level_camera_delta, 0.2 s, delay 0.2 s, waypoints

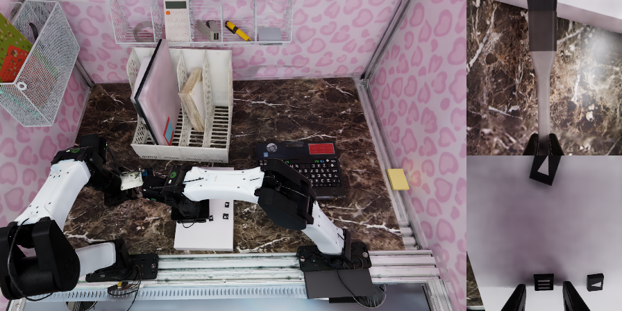R -132 818 256, 1 100 0, 100 -1 5, 33. L -316 784 315, 28 96 5, 24 -2 -97, 10. Camera 875, -2 87 50, 100 2 0

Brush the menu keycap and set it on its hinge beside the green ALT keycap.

R500509500500500500501 L500500500500500500490
